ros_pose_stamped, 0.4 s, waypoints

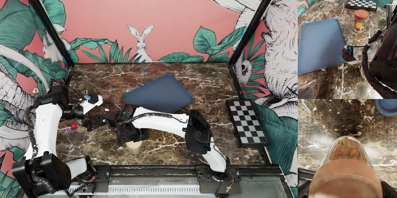R 133 91 103, -1 0 -100, 26 -97 0, 93. L 208 212 236, 22 -82 -52, -96 -26 0, 93. Camera -139 8 871, 55 1 -83, 0 -100 -2
right_pose: {position: {x: 0.1330, y: 0.0910, z: 0.1033}, orientation: {x: 0.991, y: 0.131, z: -0.007, w: 0.001}}
right_gripper: {position: 0.0934}
left_pose: {position: {x: 0.2083, y: 0.2121, z: 0.2359}, orientation: {x: 0.695, y: -0.529, z: 0.387, w: 0.297}}
left_gripper: {position: 0.0934}

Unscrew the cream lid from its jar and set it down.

right_pose: {position: {x: 0.1333, y: 0.0918, z: 0.1031}, orientation: {x: 0.991, y: 0.132, z: -0.007, w: -0.001}}
right_gripper: {position: 0.0899}
left_pose: {position: {x: 0.2084, y: 0.2121, z: 0.2361}, orientation: {x: 0.694, y: -0.529, z: 0.387, w: 0.297}}
